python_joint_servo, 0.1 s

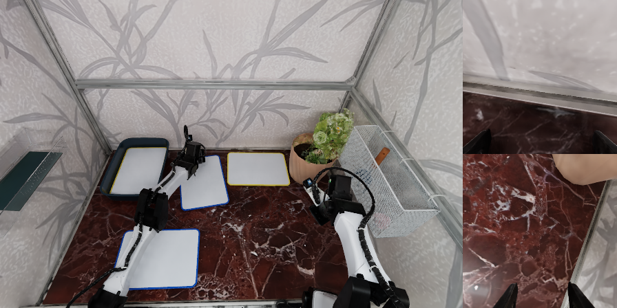R joints -14 70 53 -41 1 -44, 301 -385 151, 51 -15 -85, 38 -84 38, 44. L joints -19 170 151 -14 -25 -14, 706 138 19, 86 16 -49, 17 -99 -2, 84. Camera -121 -34 888, 69 -3 -73, -2 -100 2
right.servo_j([-0.250, 1.228, 0.932, -0.720, 0.017, -0.770])
right.gripper.move(0.044)
left.servo_j([-0.326, 2.971, 2.644, -0.238, -0.445, -0.251])
left.gripper.move(0.084)

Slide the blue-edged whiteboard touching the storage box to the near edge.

right.gripper.move(0.045)
left.servo_j([-0.331, 2.955, 2.638, -0.222, -0.442, -0.248])
left.gripper.move(0.085)
